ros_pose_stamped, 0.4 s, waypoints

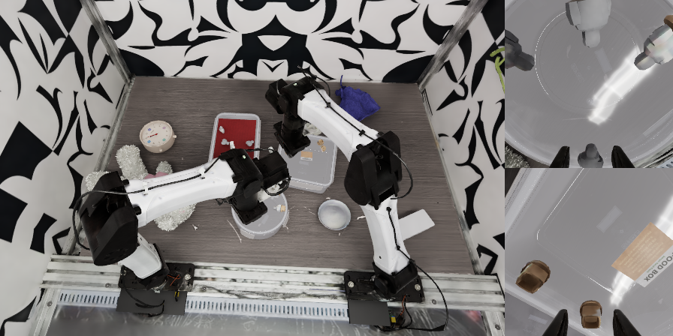R 368 -50 95, 0 0 -100, -86 -50 0, 33. L 161 64 105, 1 -1 -100, -81 -58 0, 32. Camera -99 29 843, 47 3 -88, 5 -100 -1
right_pose: {position: {x: 0.3678, y: -0.0501, z: 0.0955}, orientation: {x: 0.867, y: -0.499, z: -0.001, w: 0.002}}
right_gripper: {position: 0.0325}
left_pose: {position: {x: 0.1606, y: 0.0644, z: 0.1047}, orientation: {x: 0.890, y: -0.456, z: 0.006, w: 0.000}}
left_gripper: {position: 0.0322}

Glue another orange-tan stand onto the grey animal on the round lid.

right_pose: {position: {x: 0.3679, y: -0.0499, z: 0.0955}, orientation: {x: 0.867, y: -0.499, z: -0.001, w: 0.001}}
right_gripper: {position: 0.0285}
left_pose: {position: {x: 0.1606, y: 0.0655, z: 0.1031}, orientation: {x: 0.890, y: -0.456, z: -0.003, w: -0.003}}
left_gripper: {position: 0.0333}
